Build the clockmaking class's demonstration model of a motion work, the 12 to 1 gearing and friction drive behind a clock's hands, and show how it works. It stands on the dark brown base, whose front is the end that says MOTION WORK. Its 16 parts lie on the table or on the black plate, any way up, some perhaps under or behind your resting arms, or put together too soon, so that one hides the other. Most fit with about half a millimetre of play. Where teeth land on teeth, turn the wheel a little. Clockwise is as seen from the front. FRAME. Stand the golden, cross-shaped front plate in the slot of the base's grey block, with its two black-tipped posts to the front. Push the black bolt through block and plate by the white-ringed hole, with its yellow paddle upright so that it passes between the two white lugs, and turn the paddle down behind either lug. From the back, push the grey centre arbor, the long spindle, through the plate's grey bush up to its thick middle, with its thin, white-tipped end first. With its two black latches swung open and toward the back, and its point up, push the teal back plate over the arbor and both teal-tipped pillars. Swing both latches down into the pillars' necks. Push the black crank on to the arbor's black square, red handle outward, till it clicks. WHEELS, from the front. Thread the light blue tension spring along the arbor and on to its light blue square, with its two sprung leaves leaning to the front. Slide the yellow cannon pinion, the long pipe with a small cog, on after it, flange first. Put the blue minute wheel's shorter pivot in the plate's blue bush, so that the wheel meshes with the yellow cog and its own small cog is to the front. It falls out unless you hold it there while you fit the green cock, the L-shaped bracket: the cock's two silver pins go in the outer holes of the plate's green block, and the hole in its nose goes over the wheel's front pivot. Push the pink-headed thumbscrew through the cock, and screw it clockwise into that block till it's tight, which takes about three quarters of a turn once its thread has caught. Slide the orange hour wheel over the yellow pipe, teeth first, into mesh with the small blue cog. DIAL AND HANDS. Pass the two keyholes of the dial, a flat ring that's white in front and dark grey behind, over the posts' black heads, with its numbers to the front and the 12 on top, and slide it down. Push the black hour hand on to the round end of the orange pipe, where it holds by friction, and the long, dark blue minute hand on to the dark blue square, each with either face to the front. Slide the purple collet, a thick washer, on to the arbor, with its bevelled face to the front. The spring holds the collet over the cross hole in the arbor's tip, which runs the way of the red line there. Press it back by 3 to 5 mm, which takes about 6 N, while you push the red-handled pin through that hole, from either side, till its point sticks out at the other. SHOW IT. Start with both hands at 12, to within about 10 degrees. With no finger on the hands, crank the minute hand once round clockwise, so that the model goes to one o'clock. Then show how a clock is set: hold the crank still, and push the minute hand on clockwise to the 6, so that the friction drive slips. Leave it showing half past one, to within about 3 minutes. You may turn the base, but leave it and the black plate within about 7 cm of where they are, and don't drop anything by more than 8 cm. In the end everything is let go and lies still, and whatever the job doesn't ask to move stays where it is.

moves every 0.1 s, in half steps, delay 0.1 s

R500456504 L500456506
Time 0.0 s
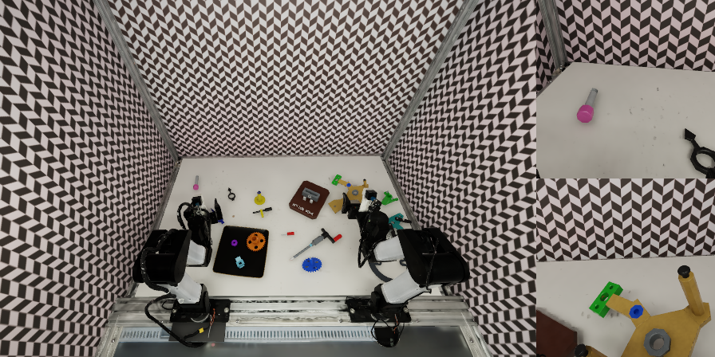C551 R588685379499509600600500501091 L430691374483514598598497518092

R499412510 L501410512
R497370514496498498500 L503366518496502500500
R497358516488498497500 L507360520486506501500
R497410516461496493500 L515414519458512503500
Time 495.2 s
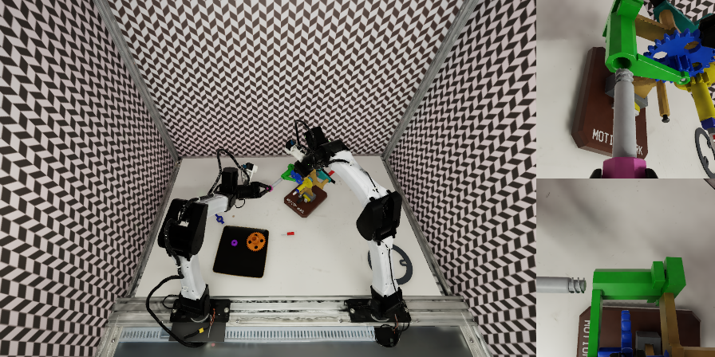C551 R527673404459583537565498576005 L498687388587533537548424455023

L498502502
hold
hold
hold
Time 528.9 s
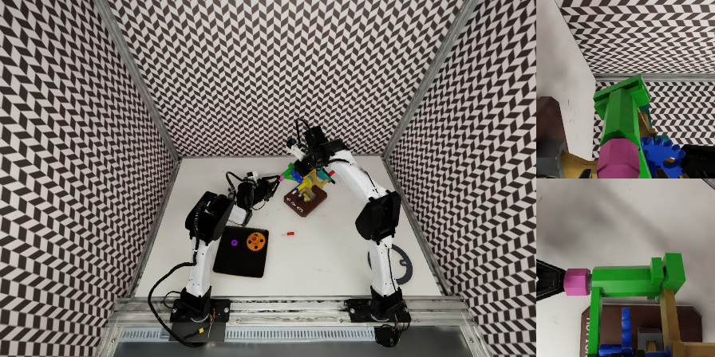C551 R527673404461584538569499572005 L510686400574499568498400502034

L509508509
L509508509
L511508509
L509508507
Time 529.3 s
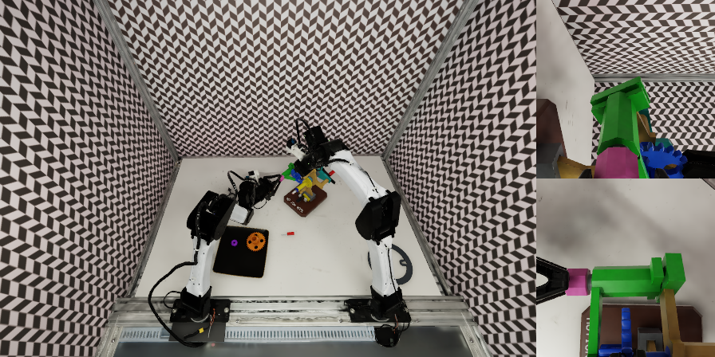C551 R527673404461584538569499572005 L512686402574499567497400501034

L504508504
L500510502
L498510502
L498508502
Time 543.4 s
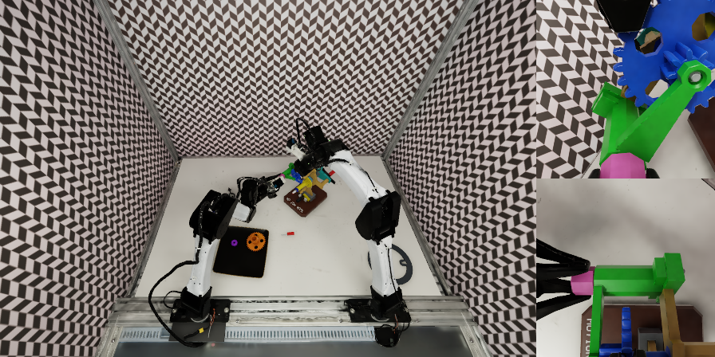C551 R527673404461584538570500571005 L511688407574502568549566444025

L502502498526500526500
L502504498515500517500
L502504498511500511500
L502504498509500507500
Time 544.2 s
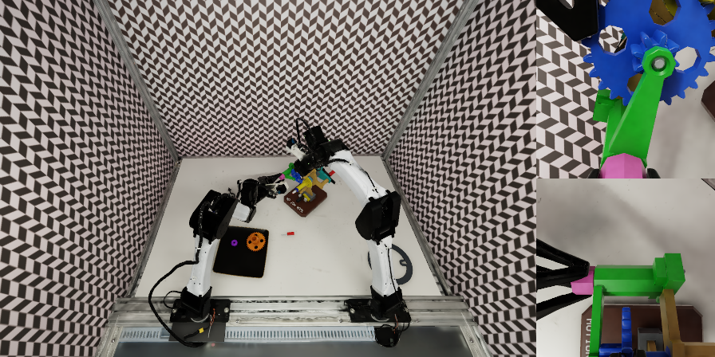C551 R527673404461584538570500571005 L511688407574502568541578453025

L502504498
L502502498
L502502498
R500500500500500500517 L502504498
R500498500500500500517 L502504498
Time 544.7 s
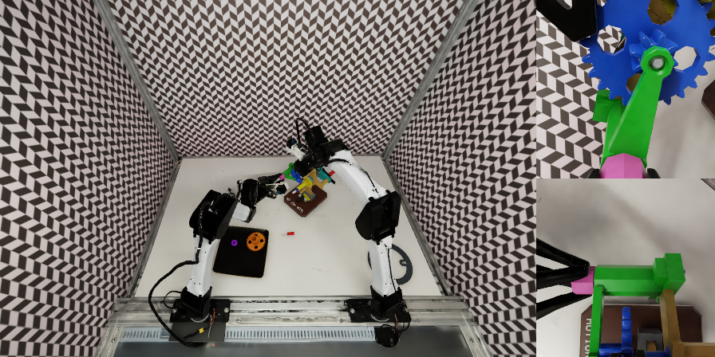C551 R528673404462584538569498572008 L511688407573502568541578453025

R500498500498502502513 L502502498
R498496502498506504500
R496496502498506504500
R496498502498506504500
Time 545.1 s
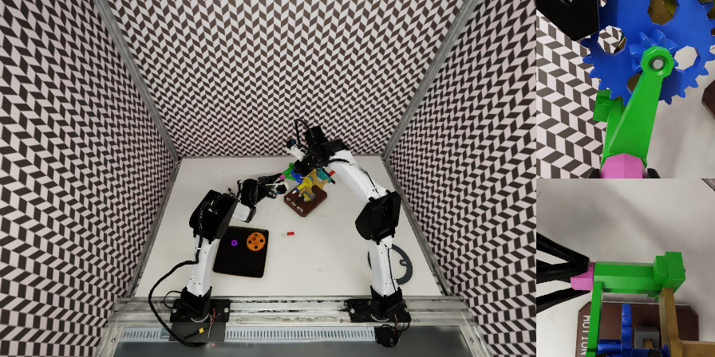C551 R528673404462584538568497573021 L511688407573502568541578453025

R498498502498506504500
hold
hold
hold
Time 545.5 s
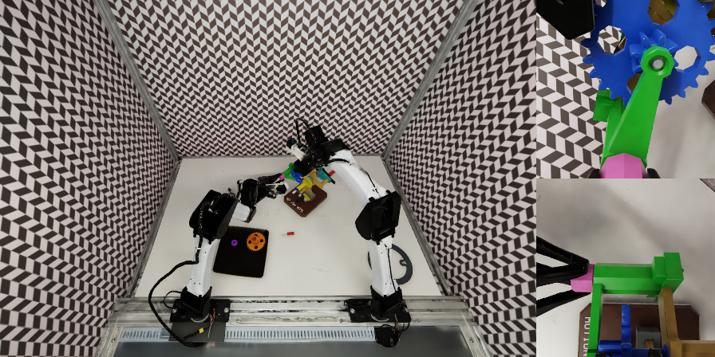C551 R528672404462584539570499572021 L511688407573502568541578453025

hold
hold
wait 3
L500502498528500526500
L500502500558500554500
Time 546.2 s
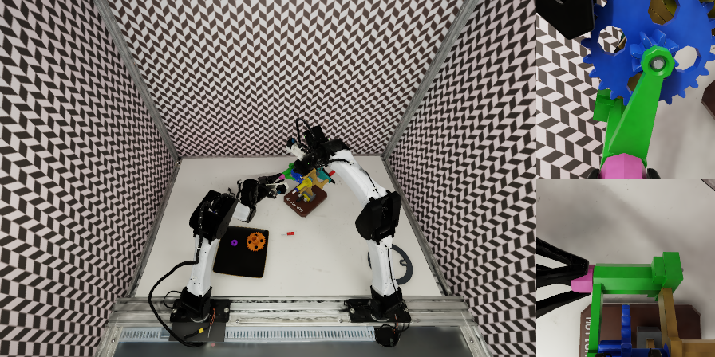C551 R528672404462584539570499571021 L511688407573502568540579454025

L500502500586500578500
L500502500603500595509
L500502498581500574500
L498502500554500548500
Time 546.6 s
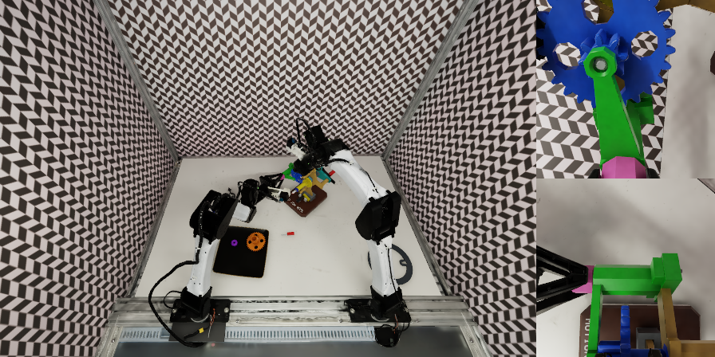C551 R528672404462584539570499571021 L512687407573503568508599487025

L492500505530500526500
L488500507517498515500
L486498507513498511500
L486498507511498507500
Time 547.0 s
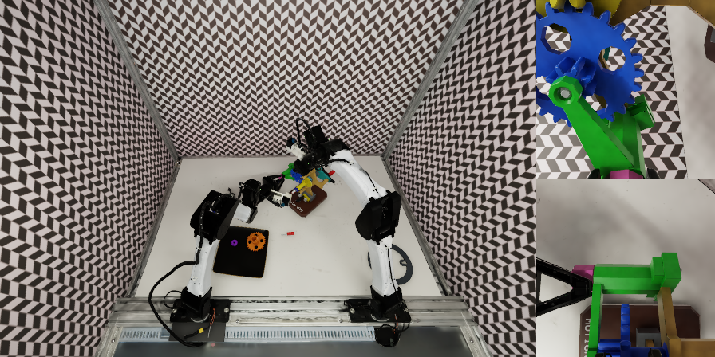C551 R528672404462584539570499571021 L512687406573503568499600496025

L486498507508498505500
L492498505
L494498502
L492498503
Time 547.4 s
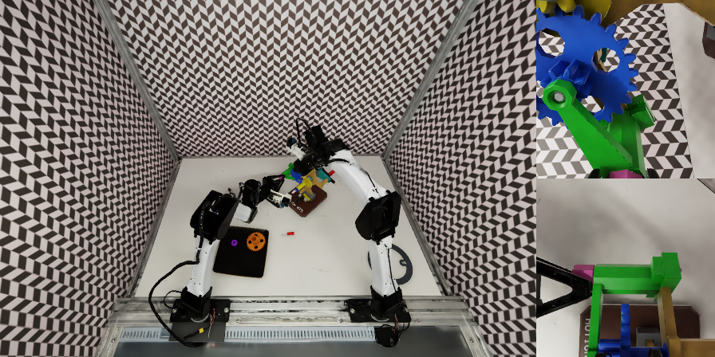C551 R528672404462584539570499571021 L512687406574503568496600499025

L492498503
L494498502
L494498502
L494498504
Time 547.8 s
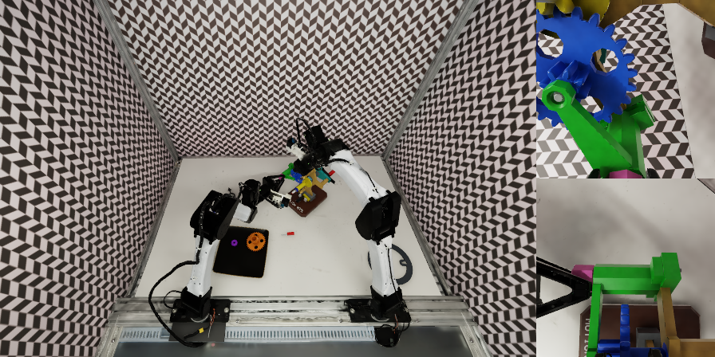C551 R528672404462584539570499571021 L512687406574503567496600500025

L494498504
L494498504
L494498504
L496498502
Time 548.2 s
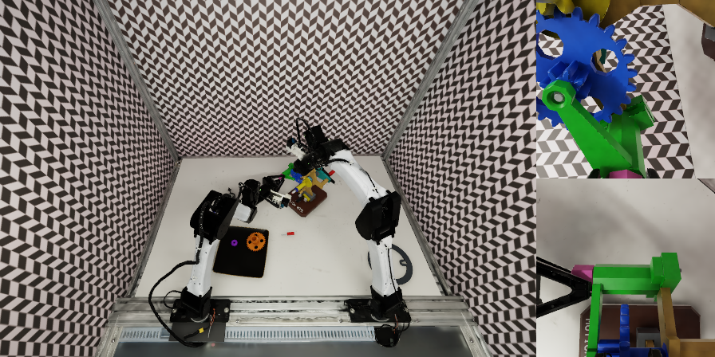C551 R528672404462584539570499571021 L512687406574503567496600500025

L496498502
L496498502
L496498502
L496498502
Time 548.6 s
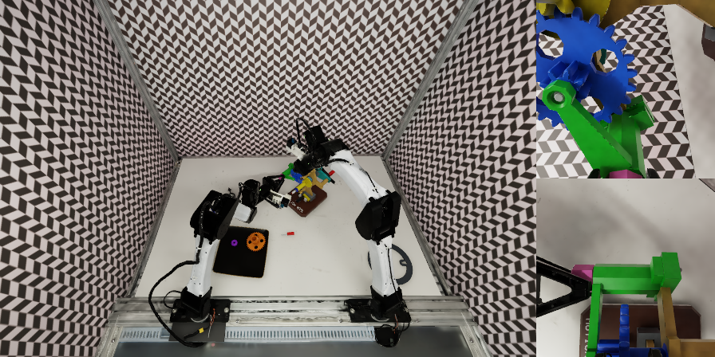C551 R528672404462584539570499571021 L512687406574503567496600500025

L496498502
L498498502
L498498502
L498498502
L498498502
L498498502500500500517
L498500502500500500517
L504504498498502500509
L515514491494506502500
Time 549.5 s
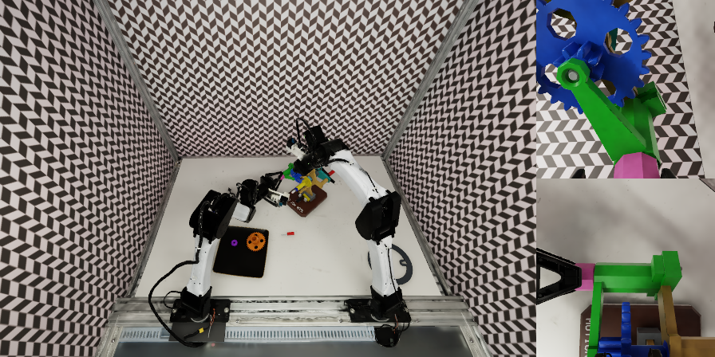C551 R528672404462584539570499571021 L510685408572500569498600503042

L519514489494506502500
L515514491494506502500
L512514493494504502500
L512514493494504502500
L510514495494504502500
L506512498494502502500
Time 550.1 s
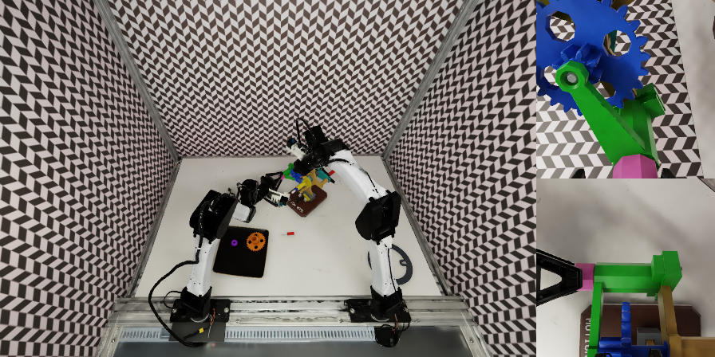C551 R528672404462584539570499571021 L511686407573501568497600502042

L502508500
hold
hold
hold
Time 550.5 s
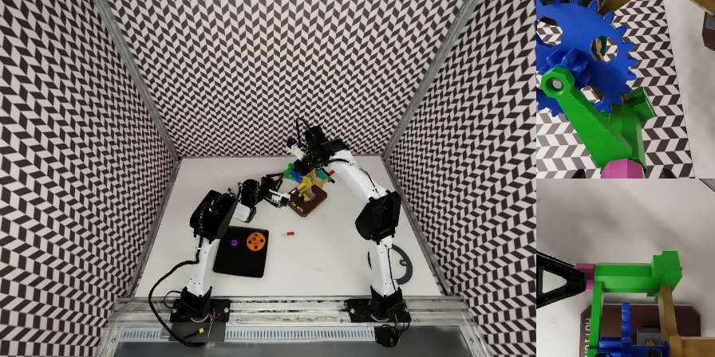C551 R528672404462584539570499571021 L511687407573503568496600499042

L502496500
L500496500
L500496500
L500496500
L500496500
L500496500
L500496500
R509488487496500498500 L487492487504502500500
R520474475494498496500 L472486472508502497500
R522460466498498498500 L465488464504502498500
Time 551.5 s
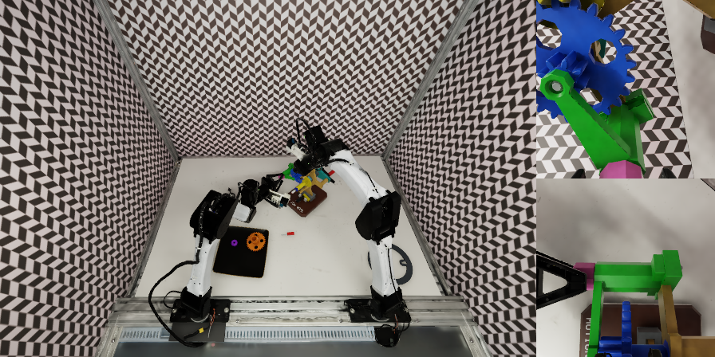C551 R528673403462585537570500572021 L511689406574504567496600499042

R518444467504498500500 L465482464502500498500
R516436471510500501500 L466472476500498496500
R514442475512500501500 L471470482502496496500
R513458479510500499500 L473474486502496496500
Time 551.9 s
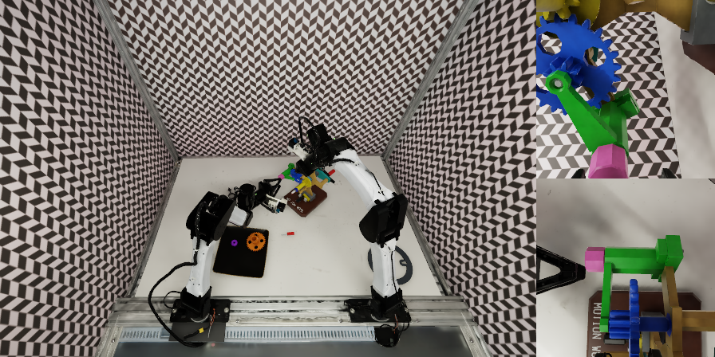C551 R530667399461584538569500572021 L508689401575505566496600496042

R509470487508500497500 L475478488
R508474493508500497500 L477480490502496498500
R508472495508502497500 L477478490502496496500
R510470493510502497500 L477476490502496496500
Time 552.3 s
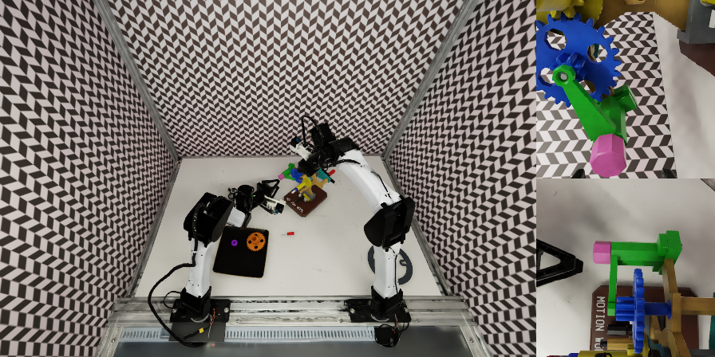C551 R531664397461584539569499572021 L506689399574507567496600494042

R511468491510502499500 L477478492502494498500
R510472493510502499500 L479478493
R506474498508502499500 L482478497
R504478504508502497500 L482480499
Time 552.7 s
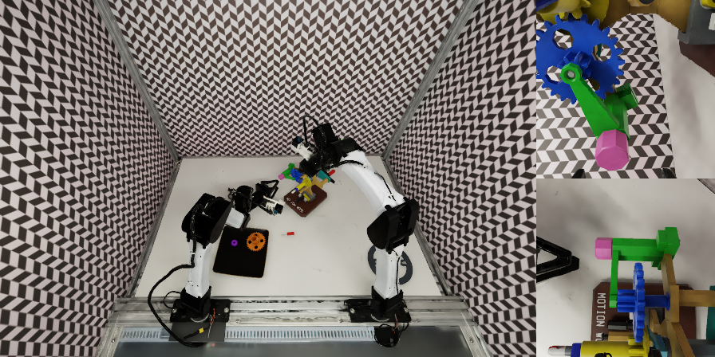C551 R532662396461583540569498572021 L505689398574507567497600494042

R502484504506502498500 L482484499
R502482504506502498500 L482484499
R502484504506500498500 L486484501
R502484502506500500500 L492488501
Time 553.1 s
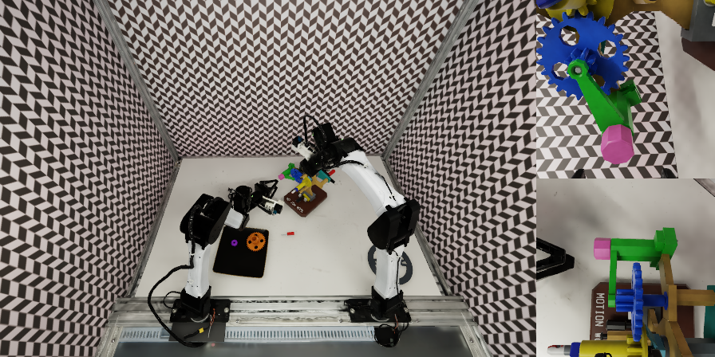C551 R532662396462583541569497572021 L504687398573506568497600494042

R500486502 L496496500
R500488500
R500488500
R498488500
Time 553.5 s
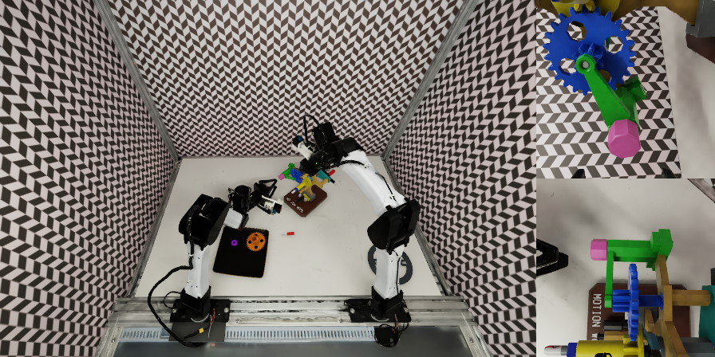C551 R532661396462583542570496572021 L504687398573506568497600494042

R498490500
R498494500
hold
hold
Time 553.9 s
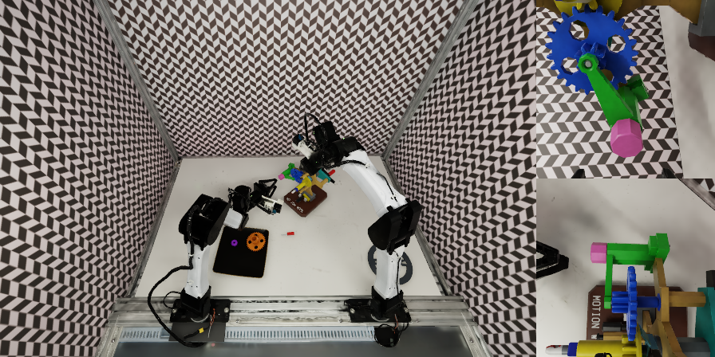C551 R532660396462582543569495572021 L503686398573505568498600495042

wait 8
R500496470510498499500 L504500498490498497505
R502490442518498499500 L508496495479494493505
R504480417526496498500 L512494493471492492500
R500466448530498502500 L511490491473492492500
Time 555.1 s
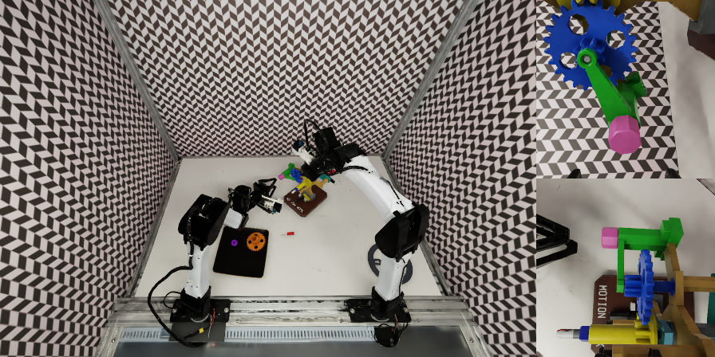C551 R533661386462581544567492573021 L503686398571507570500599490046

R503480460534500504500 L515492487471492492500
R507510461534502502500 L515500485467492492500
R512536443532502500500 L515504483461490493500
R505520462528502500500 L513504485468492494500
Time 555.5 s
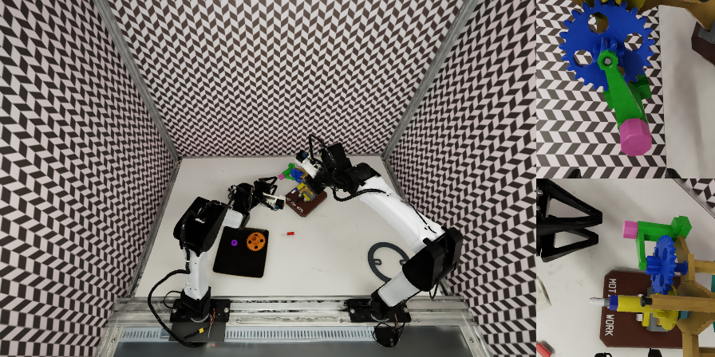C551 R534659376460574554566483573021 L504684397568511572504598480046

R500514472534504506500 L511506483466490494500
R496524478541506509500 L511508481464488495500
R497548464539506507500 L510506477462486495500
R497550464541506511500 L510506475461486493500
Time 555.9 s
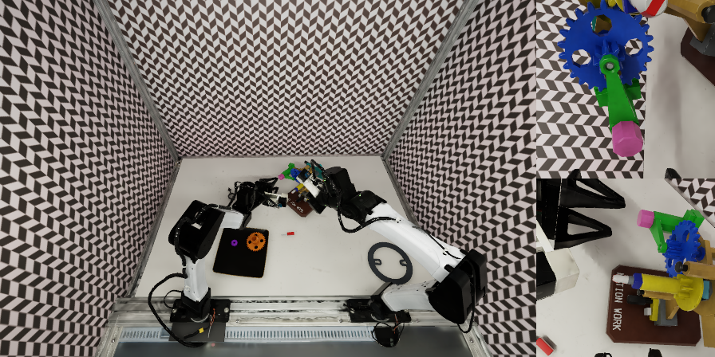C551 R534667364457565563564472572021 L505684395564521574510593465046

R498536470545508517500 L506508475459486493500
R502532472546510521500 L502514476458486495500
R501508492535510518500 L500520472454486495500
R499486512525510516500 L500518468449484494500
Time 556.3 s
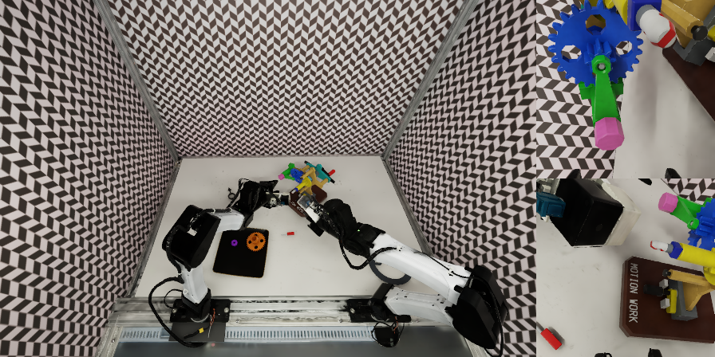C551 R534676355454554571564464568021 L504686391560531574515586451046

R498472524517510513500 L499516462445482492500
R501484518511508509500 L497516458445480492500
R505498512504506504500 L491518455443478494500
R505504508502506502500 L486522451444478496500
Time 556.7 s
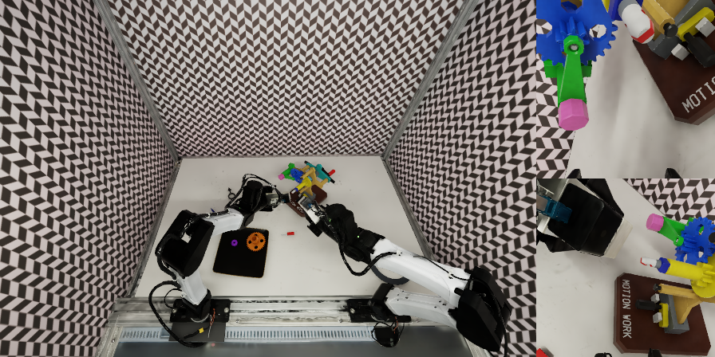C551 R533672357453544576567462564021 L503689386554547569523571434046

R506510506 L482524447442478498500
R506512504 L480524441442476498500
R504512502 L480522437444476500500
R502510502 L477518433444476500500
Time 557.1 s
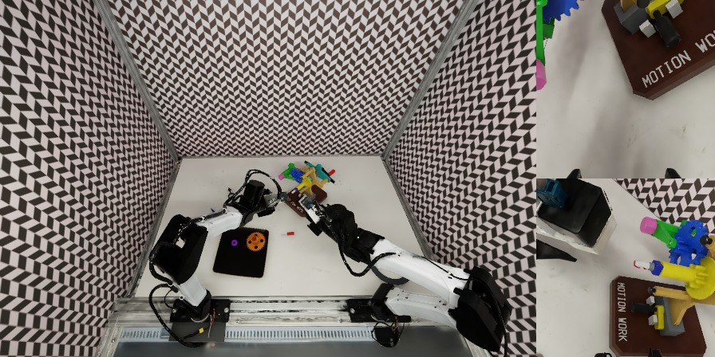C551 R534672357454543578569462562021 L499694378546566559534549420046

R500508502 L473514430444474502500
R500508500 L471512428444472502500
L468506422446472504500
L466506418446470506500
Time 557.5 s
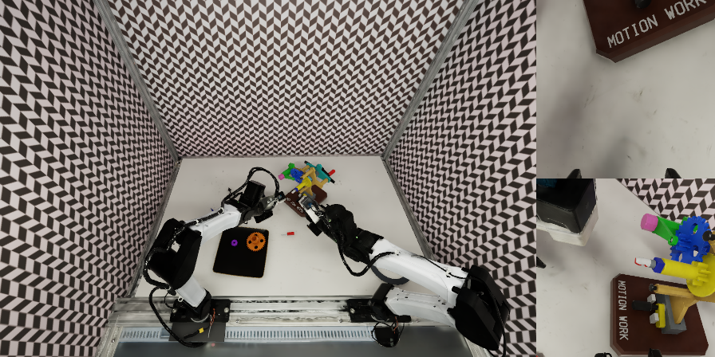C551 R534673357455544578569462562021 L494697369539579547546528415046

L462502412446470508500
L460496411448468508500
L455492407449468512500
L455488407451468512500
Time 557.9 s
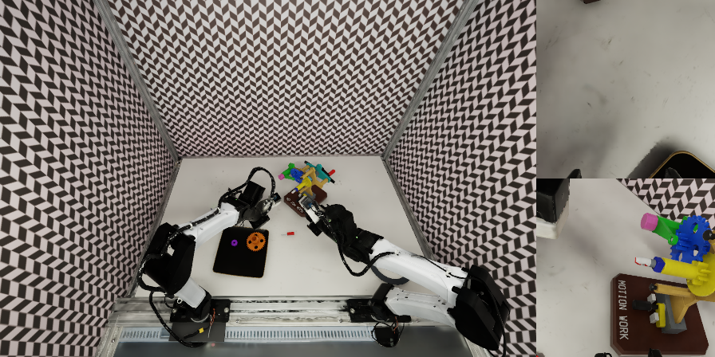C551 R534673357455544578569462562021 L488698358530590532558509419046

L467488428463476511500
L469486432467480510500
L471486436471482510500
L474482440473484510500
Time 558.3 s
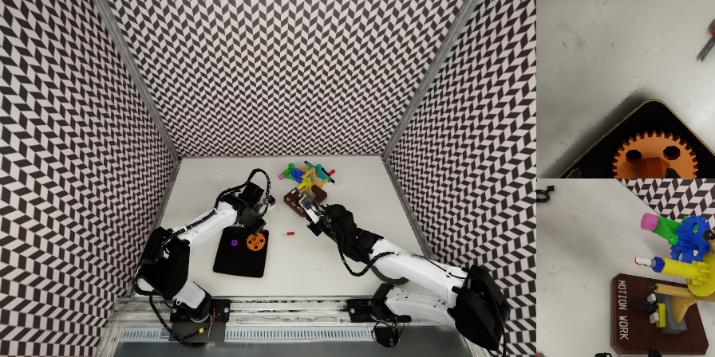C551 R534673357455544578569462562021 L483697349523595520568499427046

L476480446477486510500
L483488455480488507500
L487496461482492507500
L492500467486494507500
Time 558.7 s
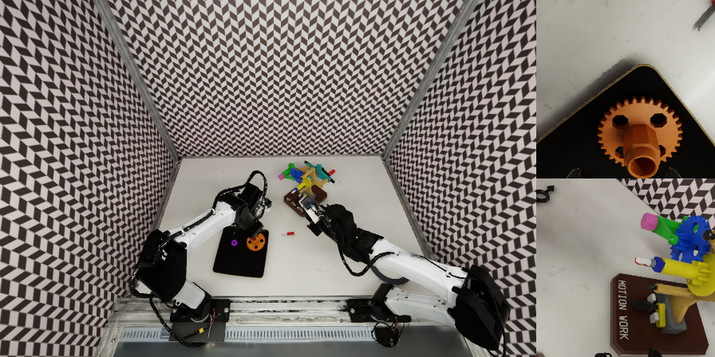C551 R534673357455544578569462562021 L481697344519597514573496432046

L492504469486496507500
L492508469486496507500
L490512467486496507500
L490512469486498507500
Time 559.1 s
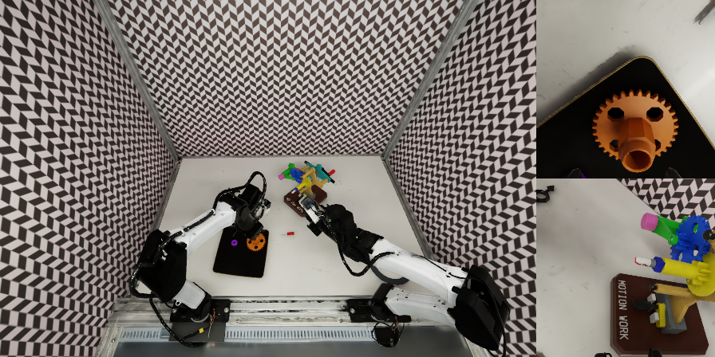C551 R534673357455544578569462562021 L481697343518598512576494435046

L492512469486500507500
L494506472488502507500
L492506474490502507500
L492506474490502507500
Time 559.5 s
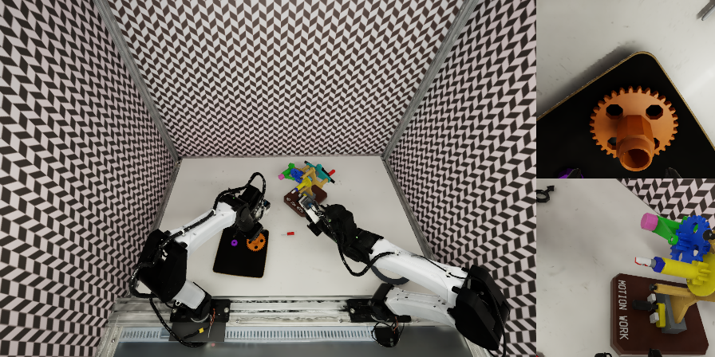C551 R534673357455544578569462562021 L480698342518598512577494436046

L492506474490504507500
L494506476490504505500
L495504484492502505500
L495502490
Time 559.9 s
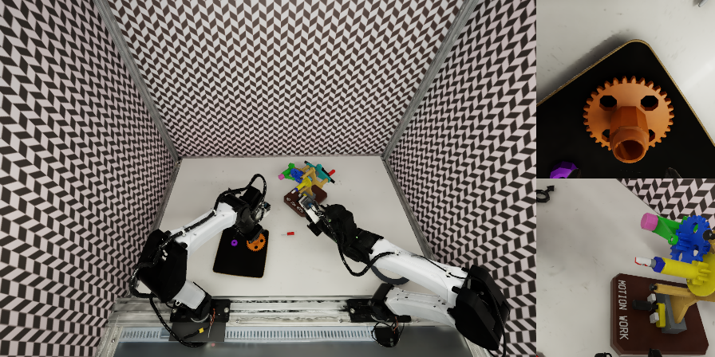C551 R534673357455544578569462562021 L480698339515598508576493436046

L498502496
hold
hold
L502500504
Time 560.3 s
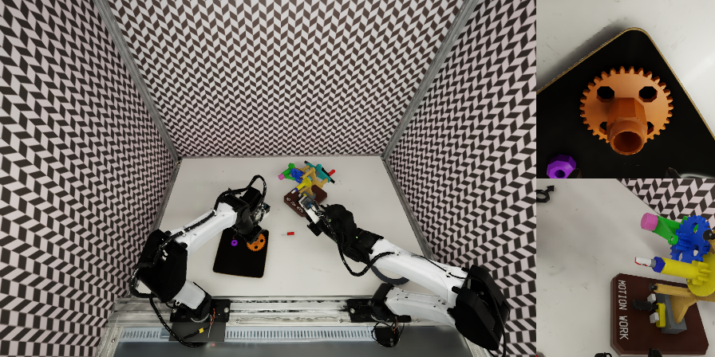C551 R534673357455544578569462562021 L479698338514599506576493436046

hold
L502500504
hold
L502498504
L502498504
L502498504
L509512509504500498500
L513524515506500496500
L513524513506500496500
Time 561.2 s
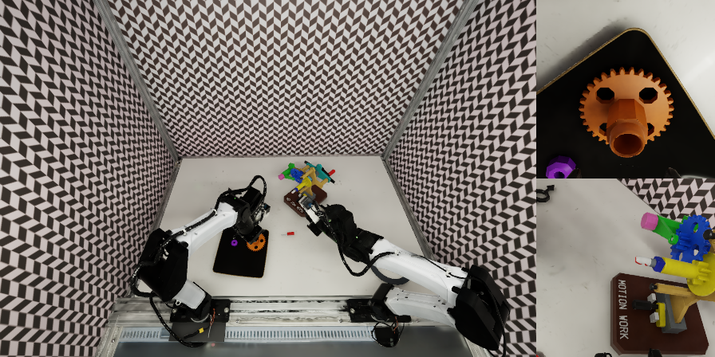C551 R534673357455544578569462562021 L480699339515599507576493435046

L511530509
L509530507
L508532505
L504530502
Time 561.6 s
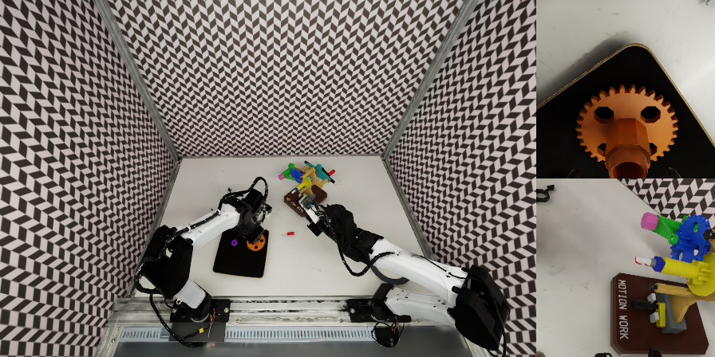C551 R534673357455544578569462562021 L481703340516598508576493435046

L504526500
L502524500502500500500
L502524500
L502524498498498500500
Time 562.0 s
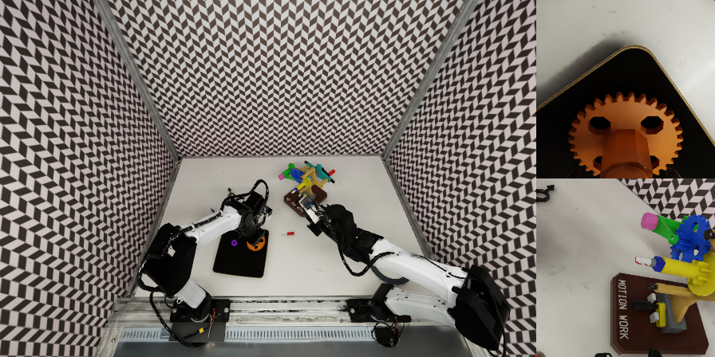C551 R534673357455544578569462562021 L482707340516598508575493435046

L500520498
L500514498
L500510498
L498508498
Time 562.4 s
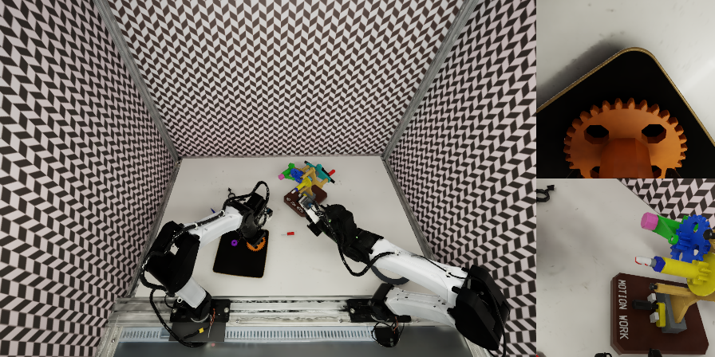C551 R534673357455544578569462562021 L482708340515599507575493435046

L498508498
L498506498
hold
hold
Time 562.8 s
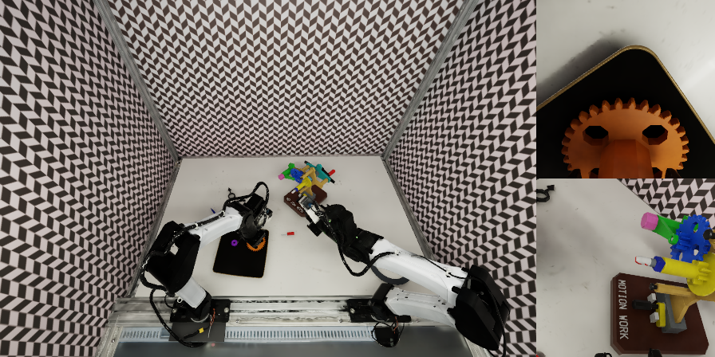C551 R534673357455544578569462562021 L482709340515599507576493435046

hold
hold
L500500498500500502460
L500500498500500502460
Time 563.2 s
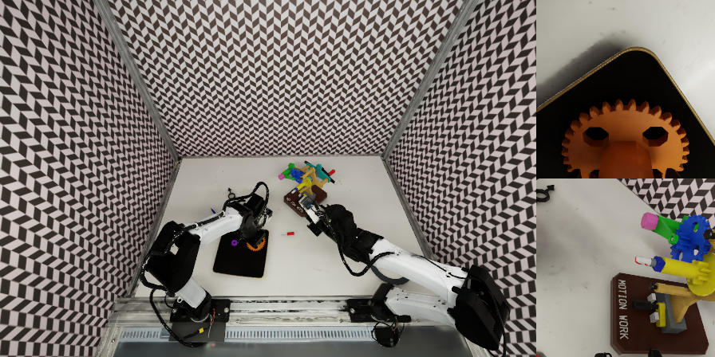C551 R534673357455544578569462562021 L482709340516599507576493435028

L500500498500502500472
L500500498500502500472
L500500498500502500472
hold
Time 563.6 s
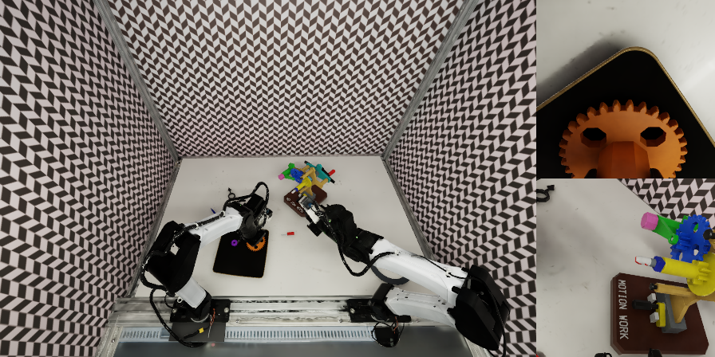C551 R534673357455544578569462562021 L482709340515599507576493436028

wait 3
L500476500
L500452502
L513430511511502491490
L530408528527504480490
L543410539538506469490
L549420547544508465490
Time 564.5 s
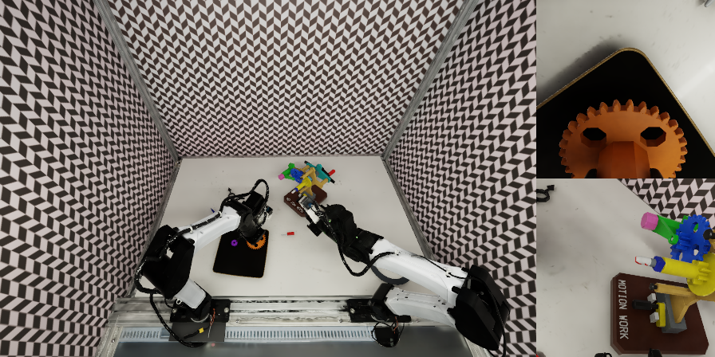C551 R534673357455544578569462562021 L483703340518598511575493435028

L558440556547508463490
L562458558547510463490
L567462563549512460490
L569456573553512456490
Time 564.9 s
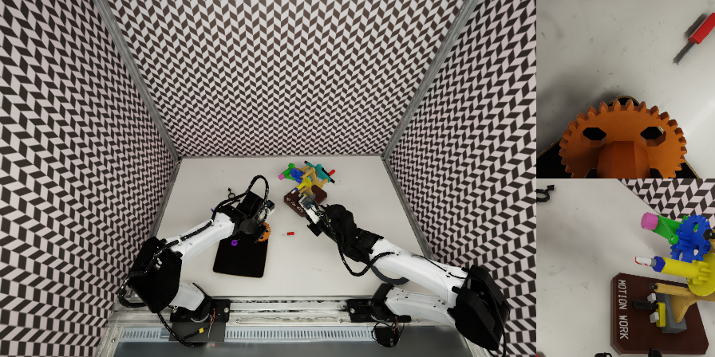C551 R534673357455544578569462562021 L488699345531591528573496431028

L570444577559512454490
L570436579561512454490
L567426575565512453490
L563418572567512453490
